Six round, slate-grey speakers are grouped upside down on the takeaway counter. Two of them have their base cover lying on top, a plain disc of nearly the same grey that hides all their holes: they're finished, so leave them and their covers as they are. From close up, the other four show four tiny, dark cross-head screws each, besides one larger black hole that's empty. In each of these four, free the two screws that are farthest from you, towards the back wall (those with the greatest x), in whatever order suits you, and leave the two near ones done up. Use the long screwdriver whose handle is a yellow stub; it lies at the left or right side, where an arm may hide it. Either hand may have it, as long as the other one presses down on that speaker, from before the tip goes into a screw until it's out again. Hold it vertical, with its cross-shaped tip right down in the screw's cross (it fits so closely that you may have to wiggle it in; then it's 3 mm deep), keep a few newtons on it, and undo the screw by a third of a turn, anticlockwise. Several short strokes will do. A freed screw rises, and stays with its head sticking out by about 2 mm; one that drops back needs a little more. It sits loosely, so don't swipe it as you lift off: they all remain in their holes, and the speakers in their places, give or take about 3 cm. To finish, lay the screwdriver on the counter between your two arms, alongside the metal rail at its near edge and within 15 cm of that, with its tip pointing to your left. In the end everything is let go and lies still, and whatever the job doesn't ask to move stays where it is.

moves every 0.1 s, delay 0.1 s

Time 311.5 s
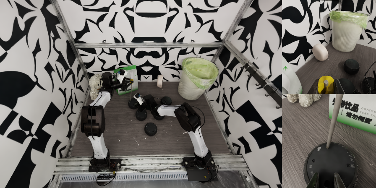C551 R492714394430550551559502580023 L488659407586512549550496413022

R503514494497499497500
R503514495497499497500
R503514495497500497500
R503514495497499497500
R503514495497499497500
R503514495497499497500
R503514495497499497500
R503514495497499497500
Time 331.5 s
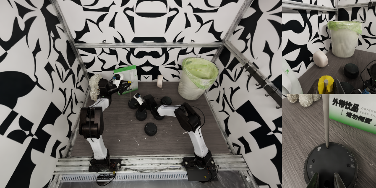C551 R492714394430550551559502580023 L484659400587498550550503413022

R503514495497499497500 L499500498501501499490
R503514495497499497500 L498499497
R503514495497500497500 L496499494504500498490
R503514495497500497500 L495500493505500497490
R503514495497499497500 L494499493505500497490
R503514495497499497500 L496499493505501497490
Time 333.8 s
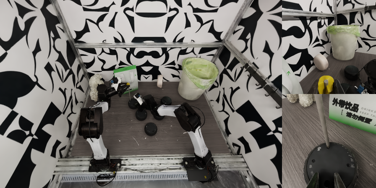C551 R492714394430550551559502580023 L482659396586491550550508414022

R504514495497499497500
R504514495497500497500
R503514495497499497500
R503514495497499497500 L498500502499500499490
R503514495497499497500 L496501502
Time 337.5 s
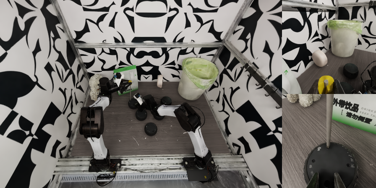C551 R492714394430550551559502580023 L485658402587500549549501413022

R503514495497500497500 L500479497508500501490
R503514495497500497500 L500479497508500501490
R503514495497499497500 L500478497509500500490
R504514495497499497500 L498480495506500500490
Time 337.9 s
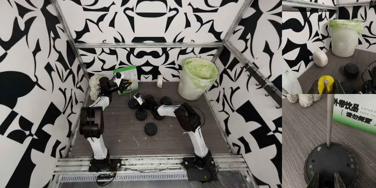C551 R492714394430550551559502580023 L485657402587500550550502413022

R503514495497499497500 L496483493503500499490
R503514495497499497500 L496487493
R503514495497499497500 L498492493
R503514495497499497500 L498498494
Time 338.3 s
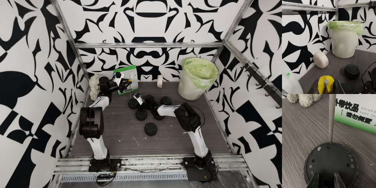C551 R492714394430550551559502580023 L485656402587499550550504413022

R503514495497499497500 L498501494500501499490
R503514495497500497500 L498505494
R503514495497499497500 L498506494
R503514495497499497500 L497506495
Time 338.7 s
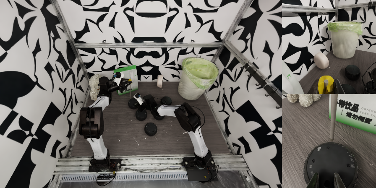C551 R492714394430550551559502580023 L485655402587499550550505413022

R503514495497499497500 L497505496
R503514495497500497500 L497504496
R503514495497500497500 L497505496
R504514495497499497500 L497505496
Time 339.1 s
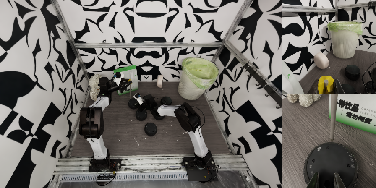C551 R492714394430550551559502580023 L485656402587499550550505413022

R504514495497499497500 L498504496
R503514495497499497500 L499501497
R503514495497499497500 L500499497
R503514495497499497500 L500498498
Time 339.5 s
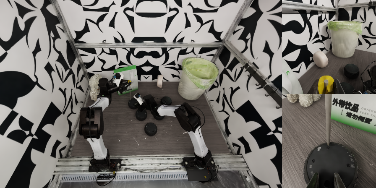C551 R492714394430550551559502580023 L484657401587499549550503413022

R503514495497499497500 L500498499
R503514495497500497500 L500498499
R503514495497499497500 L500498499
R503514495497499497500 L500498499
R503514495497499497500 L500498499
R504514495497500497500
R503514495497500497500
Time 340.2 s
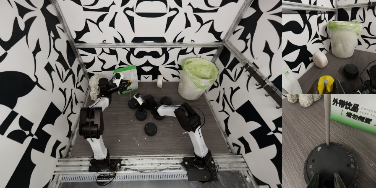C551 R492714394430550551559502580023 L484657401587499549549503413022

R504514495497499497500
R504514495497499497500
R503514495497500497500
R503514494497499497500
R504514495497499497500 L499504501499500499490
R503514495497499497500 L498506502499500498490
R503514495497499497500 L498506502
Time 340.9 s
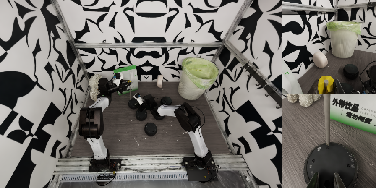C551 R492714394430550551559502580023 L484657400587498549549503413022

R503514495497499497500 L499505503
R503514495497500497500 L500506503
R503514495497500497500 L500507503
R504514495497499497500 L500508503
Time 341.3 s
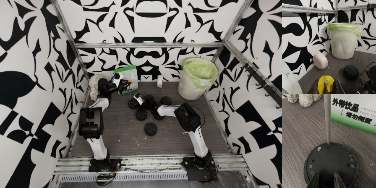C551 R492714394430550551559502580023 L484656400587497549549504413022

R503514495497499497500 L500508503
R503514495497500497500 L500510503
R503514495497500497500 L500512503497500500490
R504514495497499497500 L500518504494500500490
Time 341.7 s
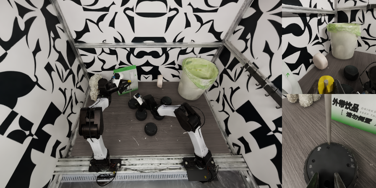C551 R492714394430550551559502580023 L484657400587497549549503413022

R504514495497499497500 L500521503491500500490
R503514494497499497500 L503517507490500500490
R503514495497499497500 L506513510489501500490
R503514495497499497500 L496507509493501496490
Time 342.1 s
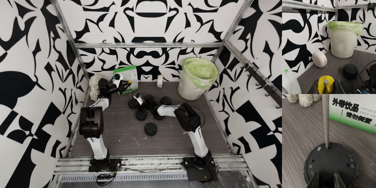C551 R492714394430550551559502580023 L484658401587498549549500413022

R503514495497499497500 L485504507496501492490
R503514495497499497500 L489510495501500494490
R503514495497499497500 L495515484505499498490
R503514495497500497500 L512520483502500506490
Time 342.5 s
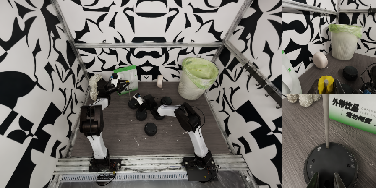C551 R492714394430550551559502580023 L481659401586493550550499413022

R503514495497499497500 L523523487497500513490
R504514495497500497500 L524519503489500512490
R503514495497500497500 L522515514484501510490
R503514495497499497500 L504508523483501501490
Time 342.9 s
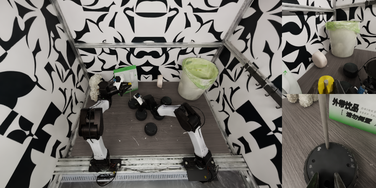C551 R492714394430550551559502580023 L485659398587498549549506413022

R504514495497499497500 L490501525486501493490
R503514495497499497500 L481504511494500489490
R503514495497499497500 L477504498501500488490
R503514495497499497500 L491511485505500495490
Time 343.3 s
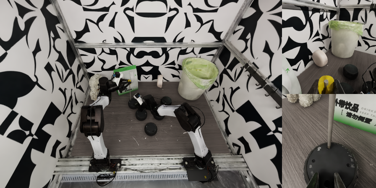C551 R492714394430550551559502580023 L481658403587496550550496413022

R503514495497499497500 L506518479506500502490
R503514495497500497500 L522522484500500509490
R503514495497499497500 L532526490493500514490
R504514495497499497500 L528520506486501511490
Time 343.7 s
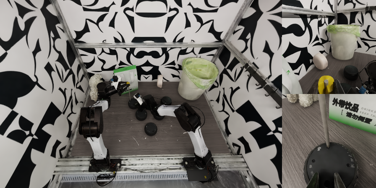C551 R492714394430550551559502580023 L484659398587495549550507413022

R503514494497499497500 L522514517481501506490
R503514495497500497500 L502511520482501499490
R504514495497500497500 L490508518487500495490
R504514495497499497500 L485505512491501492490
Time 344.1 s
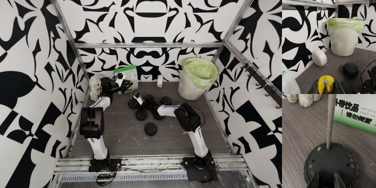C551 R492714394430550551559502580023 L487659402587502550550500413022

R503514495497499497500 L488505508493501493490
R503514495497500497500 L491506501498501495490
R503514495497499497500 L495507495501501498490
R504514495497500497500 L497507491503500499490
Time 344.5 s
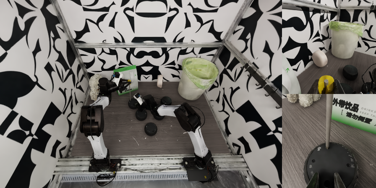C551 R492714394430550551559502580023 L483658403587497550549496413022

R503514495497499497500 L497508491504500500490
R503514495497499497500 L501506494
R503514495497499497500 L504505497500500502490
R503514495497499497500 L506504499499500503490
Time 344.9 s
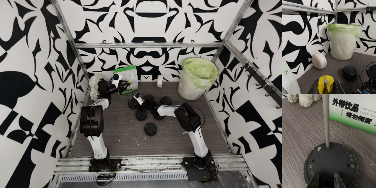C551 R492714394430550551559502580023 L483658401587494548548500412022

R503514495497499497500 L508503499499500504490
R503514495497500497500 L506503500499499503490
R503514495497500497500 L505503501499499503490
R504514495497499497500 L504504501
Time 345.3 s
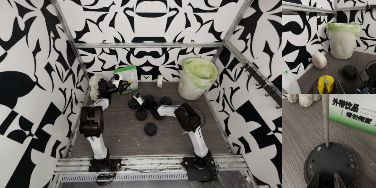C551 R492714394430550551559502580023 L483658400588496548548502412022

R504514495497500497500 L503503502
R503514495497499497500 L503503502
R504514495497499497500 L503503502
R503514495497499497500 L502503502
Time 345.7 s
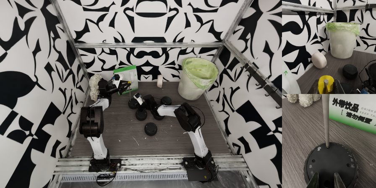C551 R492714394430550551559502580023 L484658400588496548548503412022

R503514495497499497500 L501503503
R503514495497500497500 L500503502
R503514495497500497500 L500503502
R503514495497499497500 L499503501
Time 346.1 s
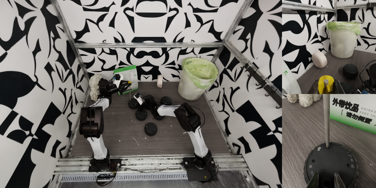C551 R492714394430550551559502580023 L484658400587497549549503413022

R504514495497499497500 L499503501
R503514495497500497500 L499503501
R503514495497499497500 L500503500
R503514495497499497500 L500503500
R503514495497499497500 L500503500
R504514495497500497500 L500503500
R504514495497499497500 L500503500
R504514495497499497500 L500503500
R503514495497499497500 L500502500
R503514495497499497500 L500502500
R504514495497500497500 L500502500
R503514495497499497500 L500502500
R503514495497499497500 L500502500
R503514495497500497500 L500502500
R503514495497499497500 L496501498501500499490
R504514495497499497500 L493499497503499498490
R504514495497500497500 L492499493505500497490
R503514495497499497500 L492499491506500497490
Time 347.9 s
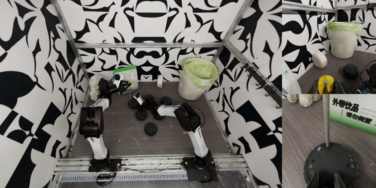C551 R492714394430550551559502580023 L484658400587496549549503413022

R504514495497499497500 L493499490506500497490
R503514495497499497500 L494500490506500497490
R503514495497499497500 L495499489506501497490
R503514494497499497500 L496499491505501498490
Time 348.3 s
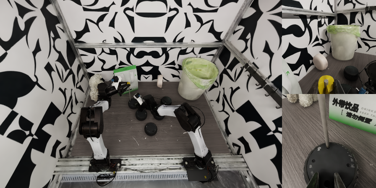C551 R492714394430550551559502580023 L482659397586491550550506414022

R503514495497499497500 L497499494503501499490
R504514495497500497500 L498499497
R504514495497500497500 L499499498
R503514495497499497500 L499499498
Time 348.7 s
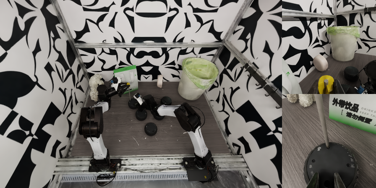C551 R492714394430550551559502580023 L482659396586489549550507414022

R503514495497499497500 L500499497
R503514495497499497500 L501499497
R503514495497499497500 L502499498
R503514495497500497500 L502499498
R503514495497499497500 L502499498
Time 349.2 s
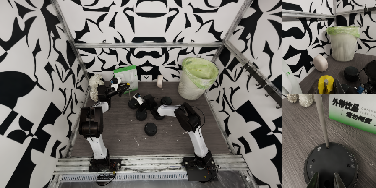C551 R492714394430550551559502580023 L482659396586489549550508414022

R503514495497499497500 L502499498
R503514495497499497500 L502499498
R503514494497499497500 L502499498
R504514495497499497500 L502499499
R503514495497499497500 L502499499
R503514495497499497500
R504514495497500497500
R504514495497500497500
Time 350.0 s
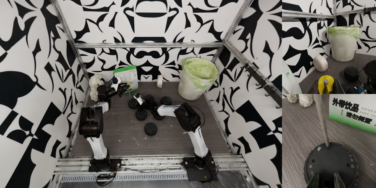C551 R492714394430550551559502580023 L482659396586489549550508414022

R504514495497499497500
R504514495497499497500 L502500502499501500490
R504514495497500497500 L503500503497501501490
R503514494497499497500 L504500506496501502490
R503514495497499497500 L506500508494501502490
R503514495497499497500 L506500509494500503490
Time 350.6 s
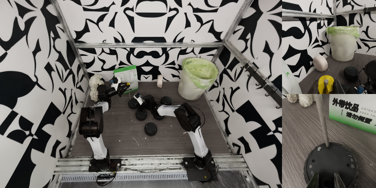C551 R492714394430550551559502580023 L482659397587490549550506413022

R503514495497499497500 L507501509494500503490
R503514495497499497500 L507501509494500503490
R504514495497500497500 L507501509494500503490
R503514494497499497500 L507501508494500503490
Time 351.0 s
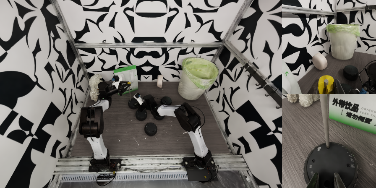C551 R492714394430550551559502580023 L484658399587494549549504413022

R504514495497499497500 L506501508494500503490
R504514495497499497500 L505502506495500502490
R503514495497499497500 L503502505496500501490
R503514495497499497500 L502502503
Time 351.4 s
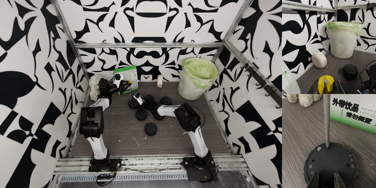C551 R492714394430550551559502580023 L485658401587497549549502413022

R504514495497500497500 L502501503
R503514495497499497500 L502501503
R503514495497499497500 L502501503
R503514495497499497500 L502501502
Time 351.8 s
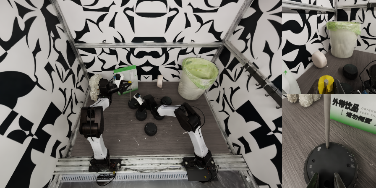C551 R492714394430550551559502580023 L485658401587498549549502413022

R504514495497500497500 L502501501
R503514495497499497500
R504514495497499497500
R503514495497499497500
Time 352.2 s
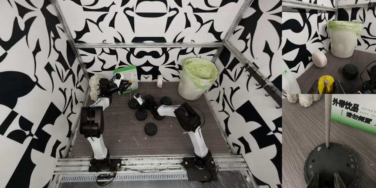C551 R492714394430550551559502580023 L485659401587499549549501413022

R503514495497499497500
R503514495497499497500 L497500495503500499490
R503514494497499497500 L493499492505499498490
R504514495497500497500 L493500492505499498490
R503514495497500497500 L491500490506499497490
R504514495497499497500 L491497489506499497490
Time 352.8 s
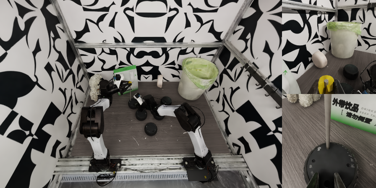C551 R492714394430550551559502580023 L485659400587496549549503413022

R504514495497499497500 L491497489506499497490
R503514495497499497500 L491497489506500497490
R503514495497499497500 L491498488506500497490
R503514495497500497500 L491497489506500498490
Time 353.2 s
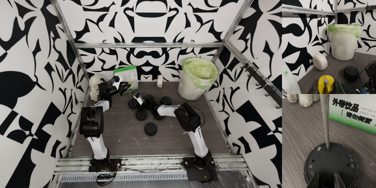C551 R492714394430550551559502580023 L483659398586491550550505414022

R503514495497500497500 L493497492505500498490
R504514495497499497500 L494497495503500499490
R504514495497499497500 L495497496
R503514495497499497500 L495497496
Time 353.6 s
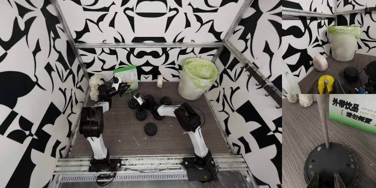C551 R492714394430550551559502580023 L483659397586490550550506414022

R503514494497499497500 L497497496
R503514494497499497500 L498497496502501500490
R503514495497499497500 L499497498
R504514495497500497500 L499498498
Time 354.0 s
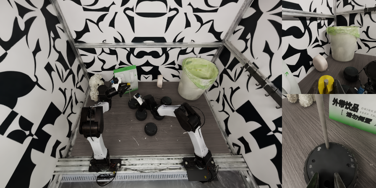C551 R492714394430550551559502580023 L483659396586489549550506414022

R503514495497499497500 L499497498
R504514495497499497500 L499497499
R504514495497500497500 L499497499
R503514495497500497500 L499497499
R503514495497499497500 L499497499
R504514495497499497500 L499498499
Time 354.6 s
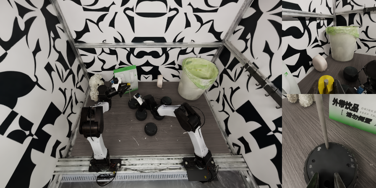C551 R492714394430550551559502580023 L483659396587489549549507413022

R503514495497499497500 L499497500
R503514495497499497500 L499498500
R503514495497499497500 L499498500
R503514495497499497500 L499498500
R504514495497499497500 L499498500
R504514495497500497500
R503514495497499497500 L501506502498500500490
R503514495497499497500 L502514504496501501490
R503514495497499497500 L503518507493501501490
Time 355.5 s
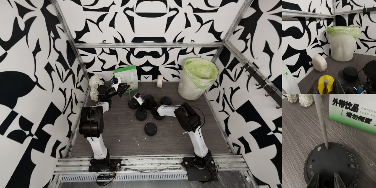C551 R492714394430550551559502580023 L483659396587489548549507413022

R503514495497500497500 L504520509490500502490
R503514495497499497500 L503520513489499502490
R504514495497499497500 L504520515488497503490
R503514495497499497500 L502522517488490503490
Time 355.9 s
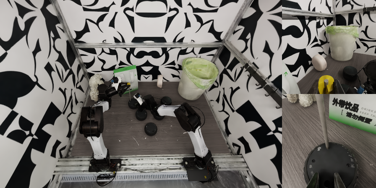C551 R492714394430550551559502580023 L483659398587491548549505413022

R503514494497499497500 L500523519489481503490
R503514495497500497500 L498524518489473504490
R504514495497500497500 L497525515490469505490
R504514495497500497500 L496526513491466505490
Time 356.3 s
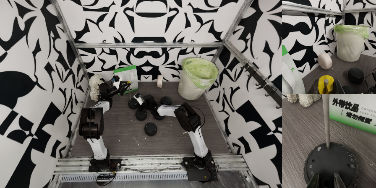C551 R492714394430550551559502580023 L483659401577494563563500423022

R503514495497499497500 L494526511491465505490
R504514495497499497500 L492527509491465506490
R503514495497499497500 L490528508491465506490
R504514495497499497500 L489528506491465506490
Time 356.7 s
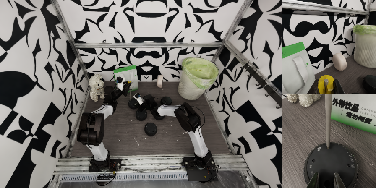C551 R492714394430550551559502580023 L484659402558494581581500442022

R504514495497500497500 L488528505491465506490
R503514495497499497500 L487528503491465507490
R504514495497500497500 L486528501490465507490
R503514495497499497500 L486528499490465507490
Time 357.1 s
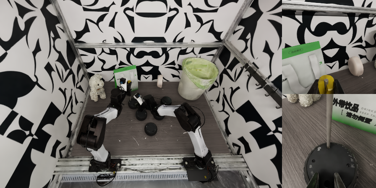C551 R492714394430550551559502580023 L484659404528494596596500472022

R504514495497499497500 L486527497490465507490
R504514495497500497500 L487526497491465507490
R503514494497499497500 L489526497491466507490
R504514495497499497500 L494525499491473507490
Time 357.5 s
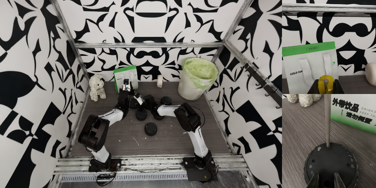C551 R492714394430550551559502580023 L483658403498494600600500502022

R504514495497499497500 L499525500491479507490
R503514494497499497500 L499520499492486506490
R503514495497499497500 L500515499494492505490
R504514495497499497500 L500511498495495504490
